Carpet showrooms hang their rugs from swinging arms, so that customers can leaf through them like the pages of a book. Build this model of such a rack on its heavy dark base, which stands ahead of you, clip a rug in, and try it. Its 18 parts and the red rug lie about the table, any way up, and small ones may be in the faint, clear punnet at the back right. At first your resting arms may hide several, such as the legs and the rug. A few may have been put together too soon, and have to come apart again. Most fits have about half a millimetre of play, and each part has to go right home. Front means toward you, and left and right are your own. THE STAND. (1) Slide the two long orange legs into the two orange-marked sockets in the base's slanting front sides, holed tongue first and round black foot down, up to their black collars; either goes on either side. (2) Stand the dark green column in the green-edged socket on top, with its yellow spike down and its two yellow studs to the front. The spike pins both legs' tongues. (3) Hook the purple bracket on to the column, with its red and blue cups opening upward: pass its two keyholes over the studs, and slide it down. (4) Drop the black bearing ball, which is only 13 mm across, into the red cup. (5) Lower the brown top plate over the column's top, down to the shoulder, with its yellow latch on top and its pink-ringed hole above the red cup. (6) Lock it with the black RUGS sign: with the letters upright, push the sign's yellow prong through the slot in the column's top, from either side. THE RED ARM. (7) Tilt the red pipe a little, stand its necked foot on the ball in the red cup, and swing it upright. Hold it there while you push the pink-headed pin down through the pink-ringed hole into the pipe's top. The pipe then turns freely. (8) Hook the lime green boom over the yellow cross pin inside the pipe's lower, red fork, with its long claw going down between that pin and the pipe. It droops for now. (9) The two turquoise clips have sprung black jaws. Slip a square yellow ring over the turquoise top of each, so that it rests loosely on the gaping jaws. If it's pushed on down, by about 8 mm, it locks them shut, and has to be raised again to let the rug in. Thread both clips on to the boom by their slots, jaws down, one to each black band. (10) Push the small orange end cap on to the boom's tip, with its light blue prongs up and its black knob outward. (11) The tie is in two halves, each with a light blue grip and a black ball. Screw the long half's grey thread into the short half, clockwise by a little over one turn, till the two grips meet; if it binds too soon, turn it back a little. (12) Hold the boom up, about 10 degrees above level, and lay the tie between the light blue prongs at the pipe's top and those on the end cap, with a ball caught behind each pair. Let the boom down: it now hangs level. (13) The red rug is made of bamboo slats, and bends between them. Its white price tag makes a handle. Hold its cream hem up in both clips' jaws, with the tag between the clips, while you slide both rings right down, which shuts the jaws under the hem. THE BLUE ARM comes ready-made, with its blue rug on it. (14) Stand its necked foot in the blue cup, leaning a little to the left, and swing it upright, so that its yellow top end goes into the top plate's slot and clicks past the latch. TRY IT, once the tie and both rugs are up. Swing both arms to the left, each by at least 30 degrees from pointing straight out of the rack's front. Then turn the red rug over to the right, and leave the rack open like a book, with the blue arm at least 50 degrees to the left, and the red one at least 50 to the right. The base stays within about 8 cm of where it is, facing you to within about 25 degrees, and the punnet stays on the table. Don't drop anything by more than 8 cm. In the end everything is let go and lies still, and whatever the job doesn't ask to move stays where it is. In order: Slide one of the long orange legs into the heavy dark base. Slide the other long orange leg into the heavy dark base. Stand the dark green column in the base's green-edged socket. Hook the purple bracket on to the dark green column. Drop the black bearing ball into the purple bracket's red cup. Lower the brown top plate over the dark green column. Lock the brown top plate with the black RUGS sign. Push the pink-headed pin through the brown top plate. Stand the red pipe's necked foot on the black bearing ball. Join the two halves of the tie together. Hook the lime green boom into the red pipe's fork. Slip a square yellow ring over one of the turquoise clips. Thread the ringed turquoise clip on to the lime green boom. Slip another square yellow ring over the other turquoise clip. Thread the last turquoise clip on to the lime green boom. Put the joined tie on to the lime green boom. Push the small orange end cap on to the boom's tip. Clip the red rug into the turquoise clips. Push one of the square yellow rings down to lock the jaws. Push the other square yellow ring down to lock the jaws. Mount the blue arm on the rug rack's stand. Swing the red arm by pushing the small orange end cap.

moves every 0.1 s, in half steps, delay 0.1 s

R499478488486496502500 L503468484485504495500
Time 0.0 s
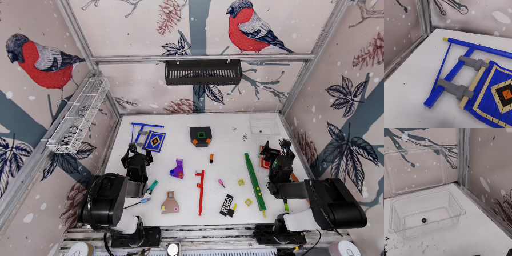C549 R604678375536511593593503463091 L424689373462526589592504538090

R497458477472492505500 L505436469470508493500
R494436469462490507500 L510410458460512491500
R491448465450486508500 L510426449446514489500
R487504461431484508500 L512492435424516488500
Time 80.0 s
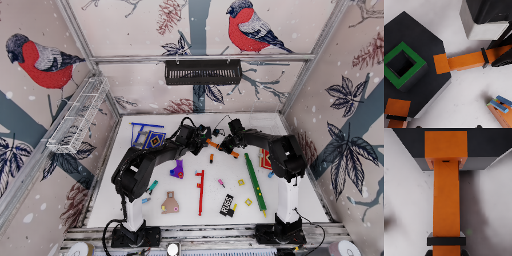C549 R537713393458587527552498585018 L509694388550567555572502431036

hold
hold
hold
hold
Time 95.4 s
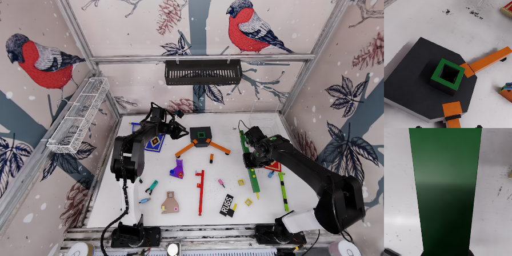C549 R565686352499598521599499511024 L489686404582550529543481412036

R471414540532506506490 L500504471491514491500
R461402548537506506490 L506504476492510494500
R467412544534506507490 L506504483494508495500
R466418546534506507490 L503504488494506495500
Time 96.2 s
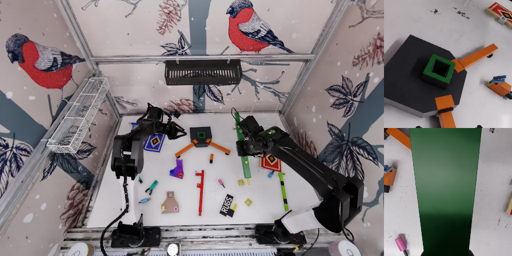C549 R555669362498590543599497511024 L487686402586547521536475410036

R455416565543508511490
R446408572550506511490
R437404581555506514490
R435402585561506516490
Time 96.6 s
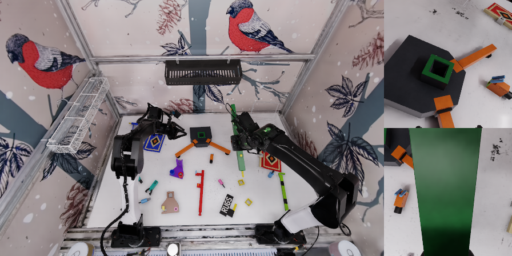C549 R549663368498584554599495511024 L488686401586547521536474410036

R442408579556508517490
R438412584561508516490
R434412589564506518490
R440416580560506518490
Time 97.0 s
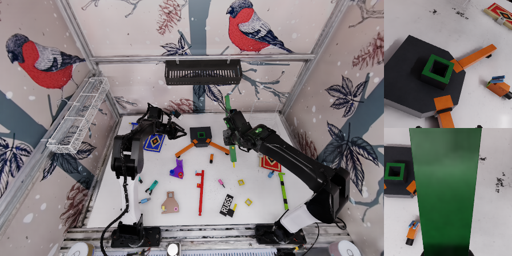C549 R541659377497574568599494511024 L488686401586547521536474410036

R440426580562506519490
R437436581562506517490
R445444569556506517490
R439446571558504517490
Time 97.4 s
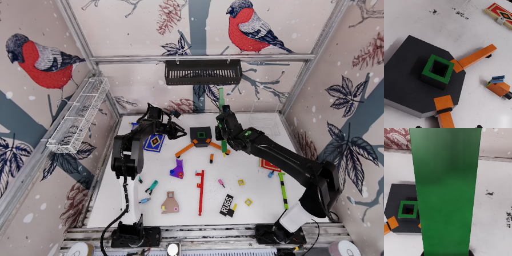C549 R532657387495559581599494510024 L488686401586547521536474410036

R439442573563504520490
R445438568561504521490
R442444566561504521490
R443442562562504523490
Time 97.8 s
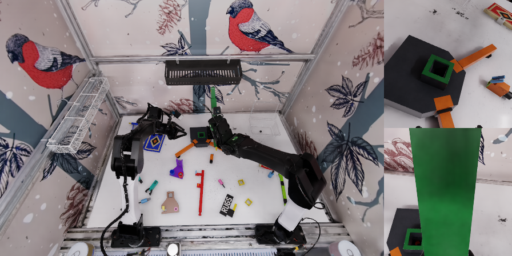C549 R524662396495544590599492510024 L488686401586547521536474410036

R445438559562504523490
R461432537551504523490
R469428530547504523490
R473422525544502524490
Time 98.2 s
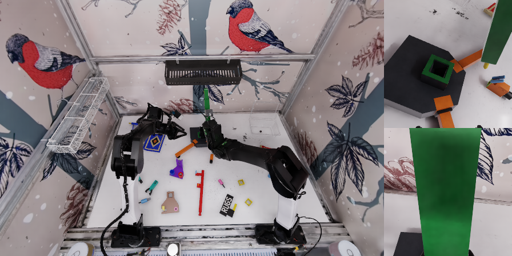C549 R517666403494529595599491509024 L488686401586547521536475410036

R473428525542502523490
R473436521538502522490
R477434518537502521490
R478424514536500523490
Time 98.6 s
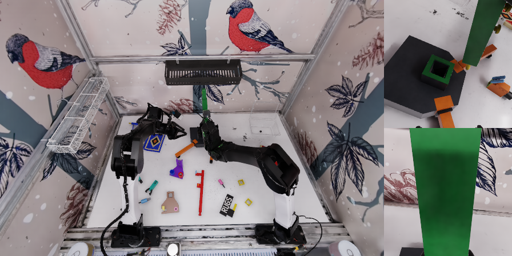C549 R515668407494521598599491508024 L488686402586547521535475410036

R478418514535500525490
R478416514533500524490
R478418514533500524490
R482420510531500523490
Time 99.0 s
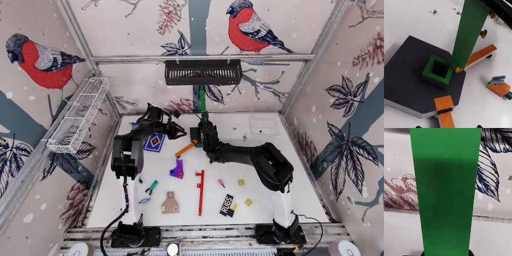C549 R512669409494515599599490508024 L488686402586547521535475410036

R487418509529500524490
R490414508527500528490
R492412507527500528490
R492412507527500528490
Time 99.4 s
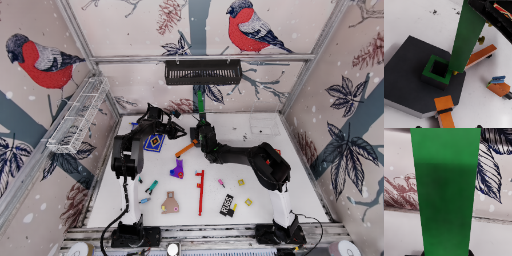C549 R511670408493514599599488509024 L488686402586547521535475410036

R492410507527500528490
R492412507525500527490
R494412508525498527490
R494414508525498527490
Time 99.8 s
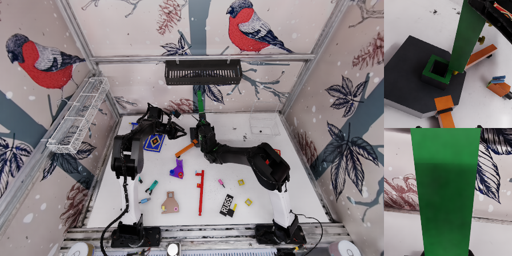C549 R511670409494514599599488507024 L488686402586547521536475410036

R495416506525498527490
R495418506525498527490
R497418507525498527490
R498420505523498526490
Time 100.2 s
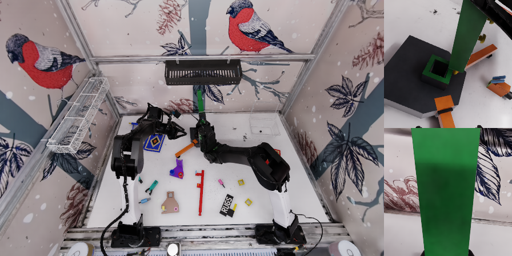C549 R510669409494513599599489507024 L487686402586547521536475410036

R498430504522498523490
R500434504521500522490
R500434504521500522490
R500436504521500522490
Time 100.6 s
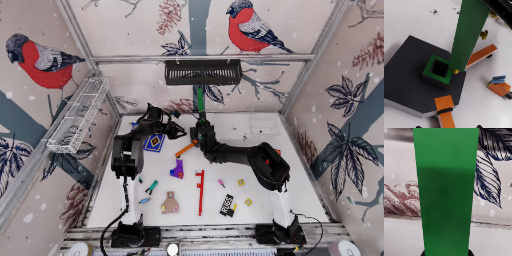C549 R510667409494511599599490507024 L487686402586547521536475410036

R501438503519500522490
R501442503519500522490
R501444503518500519490
R502446501516500518490
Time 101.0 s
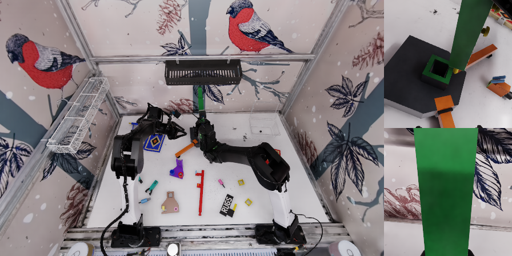C549 R510666409493510599599492507024 L487686402586547521536475410036

R502450501516500518490
R502454501515500516490
R504468500510500511490
R506504496
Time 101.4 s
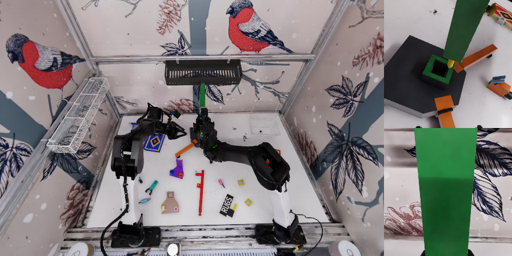C549 R510659410494501600600500507024 L487686402586547521536475410036

R503524497
R505534498496500494490
R507542499495500491490
R505548498493500490490
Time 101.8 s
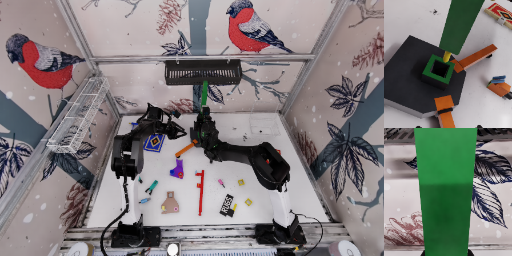C549 R510656411494497600600504506024 L487686402586547521536475410036

R503560499492500488490
R501570498491498485490
R498576499490498484490
R498584499488498483490
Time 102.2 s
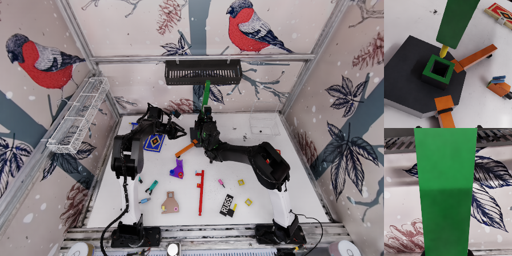C549 R511655411495494600600506506024 L487686402586547521536475410036

R496578498488498483490
R497576497488498483490
R497574497488498483490
R497578497488498483490
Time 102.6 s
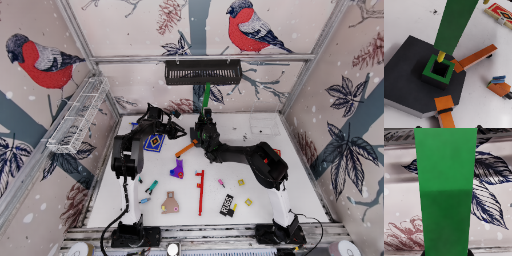C549 R512658411495493600600507506024 L487686402586547521536475410036

R496582498487498481490
R496578498487498481490
R497578497487498481490
R497578497486498483490
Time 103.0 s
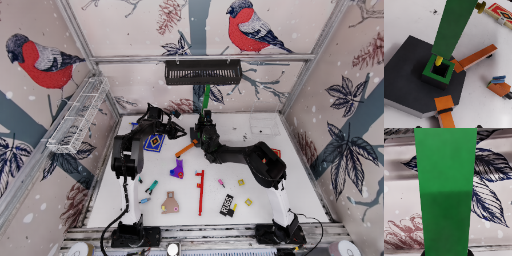C549 R512660411495493600600507506024 L487686402586547521536475410036

R497580497486498483490
R497582497486498483490
R497580497486498483490
R497572497486498483490
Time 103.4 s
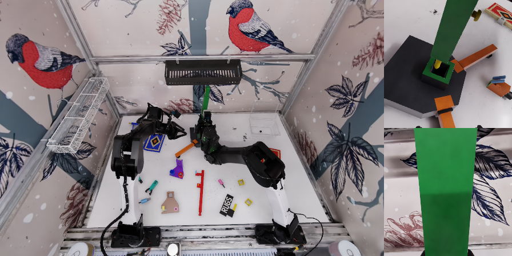C549 R512662411495493600600506506024 L487686402586547521536475410036

R498566495488498483490
R498562495488498483490
R498564495486498483490
R497564497486498483490
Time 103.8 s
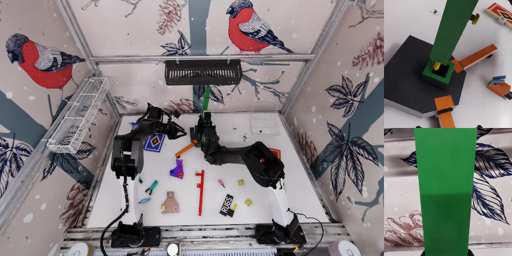C549 R512663411495493600600506506024 L487686402586547521536475410036

R497560497488500483490
R496544498491500487490
R498524499493500490490
R500506500
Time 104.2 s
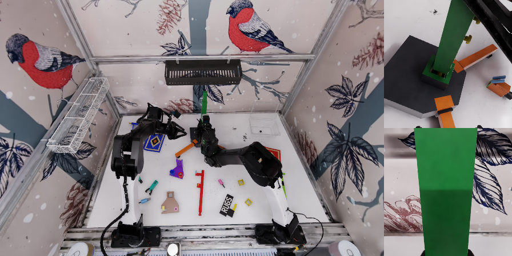C549 R512670411494498600600501506024 L487686402586547521536475410036

R501504498
R501504498
R503504499
R503504499
R502504501
R502504501
hold
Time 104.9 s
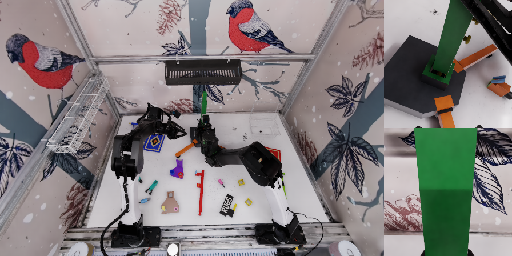C549 R512670411493498600600500507024 L487686402586547521536475410036

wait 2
R496500494501502498490
R493498492504502500490
R490496489506504501490
R490496489506504501490
R490496489506504501490
R489496491
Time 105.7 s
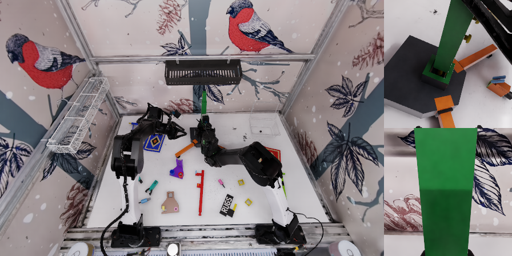C549 R512670411494498600600498506024 L487686402586547521536475410036

R490498493
R490498493
R490498493
R490500493
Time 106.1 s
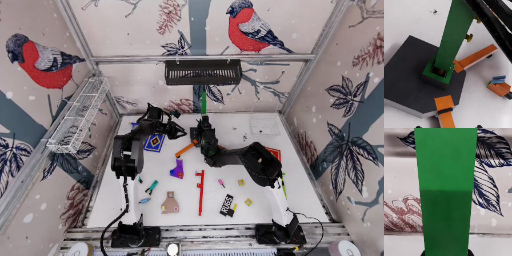C549 R512670410495497600600497504024 L487686402586547521536475410036

R490500498502498505490
R495500502502496505490
R498500505502496505490
R498500505502498505490
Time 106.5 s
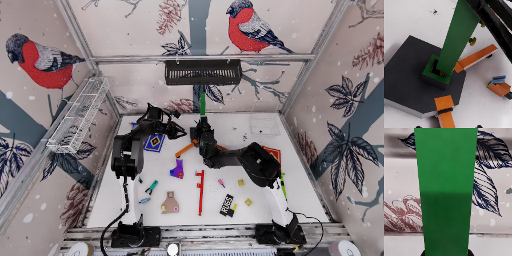C549 R511670409497496600600497503024 L487686402586547521536475410036

R498500504
hold
hold
hold
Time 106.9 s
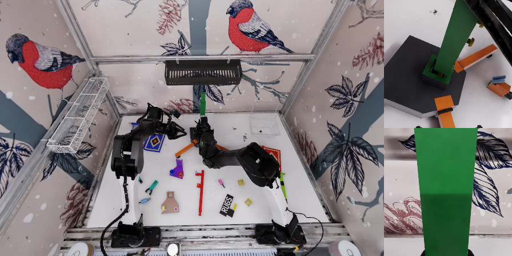C549 R511670409497495600600498503024 L487686402586547521536475410036

R502502505
R504506506499498502490
R504508506
R505506504500498500490
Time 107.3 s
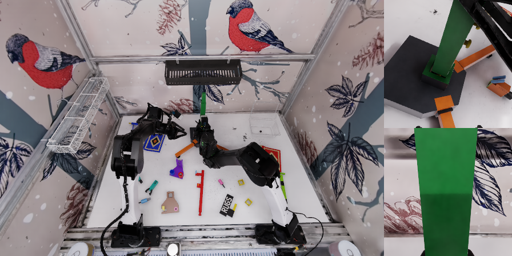C549 R511671410495496600600500505024 L487686402586547521536475410036

R504502502
R504502500
R505502498
R505498498
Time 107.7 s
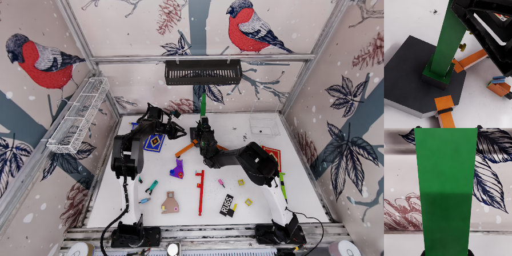C549 R511673411494497600600500506024 L487686402586547521536475410036

R506496496
R506496496
R508496497
R506496496
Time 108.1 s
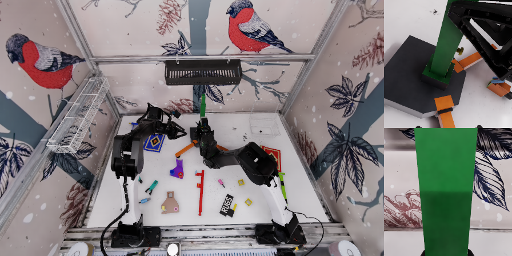C549 R510675411494498600600499506024 L487686402586547521536475410036

R507496494
R507494494505502502490
R509494495505502502490
R509492495505502502490
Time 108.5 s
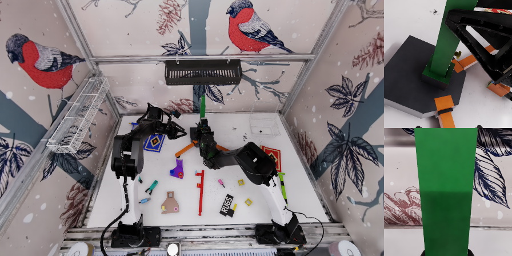C549 R510677411494498600600499506024 L487686402586547521536475410036

R507494494505502502490
R507494494505502502490
R507498494505502502490
R507500494
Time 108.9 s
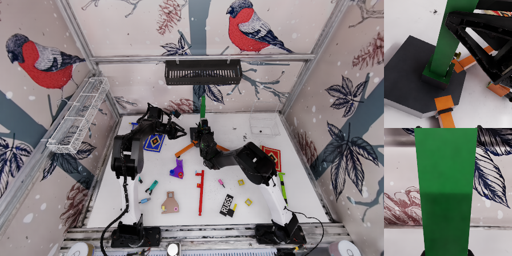C549 R511677411494497600600500506024 L487686402586547521536475410036

R506500496
R506500496
R506500496
R500500500500500500490
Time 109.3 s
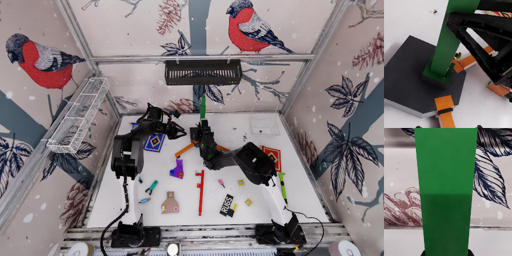C549 R511677411494497600600500506024 L487686402586547521536475410036

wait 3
R500500500500500500518 L495502472500488504509
R500500500500500500518 L491504441501478507509
R500500500500500500516 L488500433502474510505
L489478442511470509510
L487472450517466510510
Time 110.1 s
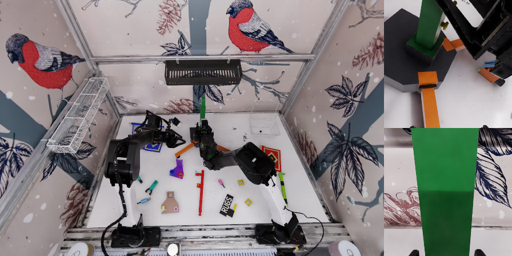C549 R510678411493497600600500507041 L485690391582552526544472415046

L486484454513468510505
R502498486 L485492451513464510508
R502500470 L482496452512462512508
R502500466 L480502452510464511500
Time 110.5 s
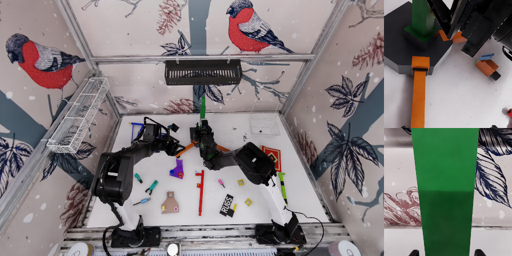C549 R510678411493497600600500507041 L483689380574555539558478421059

R504498447 L479500453510462511500
R508484438 L476504452513460510500
R512474440505504502500 L476508452509464509500
R512456459508504506500 L475512449508462510511
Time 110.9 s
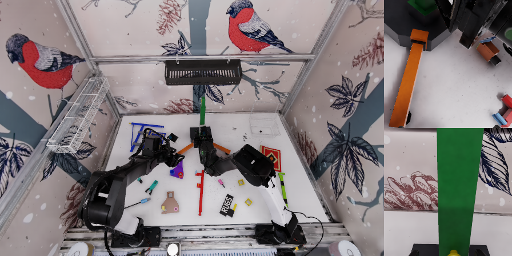C549 R509684403491501600600497509041 L481691368563559551571484431061

R512448479509504509500 L473514453510460511511
R515452491508506506500 L474518451508462510506
R515462491506504505500 L470522449508460510510
R512466492505504502500 L469522453509458509510
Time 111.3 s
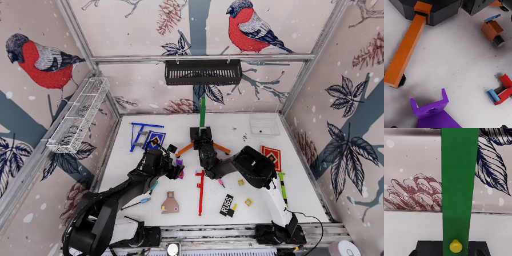C549 R509682400491499600600499509041 L479695357551561560581490442073

R512466492505504502500 L469524451509458509505
R509468495505504502500 L471516472508466506500
R506478496 L471512482508468506509
R502494496 L472510485506470505509
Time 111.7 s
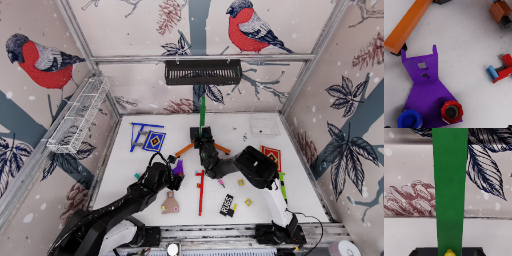C549 R511678400493496600600500507041 L477699348540562567588495452082

R499506497 L477514479506474505506
R498508499 L476514480505476504500
R496506498 L475516482503478503500
R498506499 L476516485503480503500
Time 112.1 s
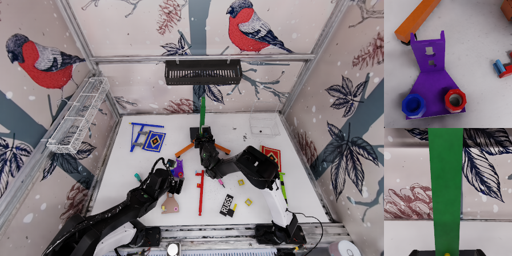C549 R511677400493496600600500507041 L476700344533561572591497459089

R498506499 L478514486503482503500
R498506499 L479514484502484505500
R498504499 L479514484502484505500
R497504501 L480514487500486504500
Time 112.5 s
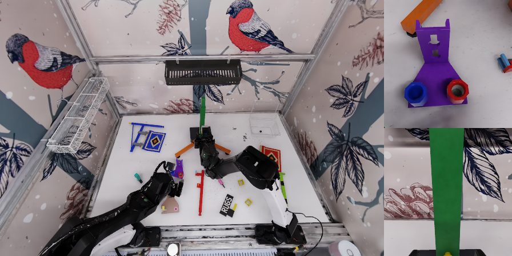C549 R511678400493496600600500507041 L475701342529561574593499464089

L480514491500486504500
L482512496501488503500
L484510497501492503500
R499504502 L484510497501494503500
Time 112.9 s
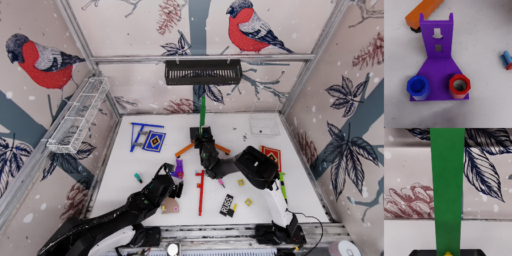C549 R511678399493496600600500507041 L474702341526561574594499467089

L487508499501494503500
L489504500
L493500501
hold
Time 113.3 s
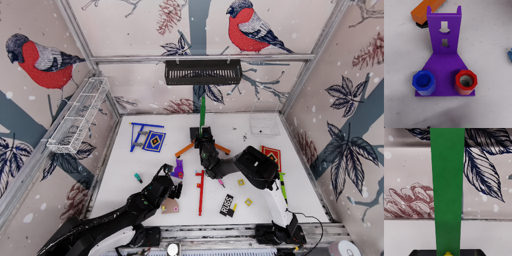C549 R511678399493496600600500507041 L473703341524562575595500469089

hold
hold
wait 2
L506516520
L510532542
